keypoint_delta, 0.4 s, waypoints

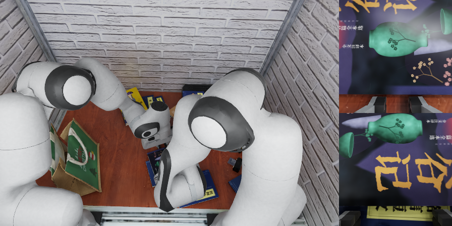R 48 871 332, -7 99 14, 93 1 37, 77. L -14 871 491, 4 99 -9, -93 0 -37, 24. Camera 891, 2 78 63, 100 -3 0

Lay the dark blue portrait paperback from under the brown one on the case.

R501500502497501499506499501 L504500488496500497504500501
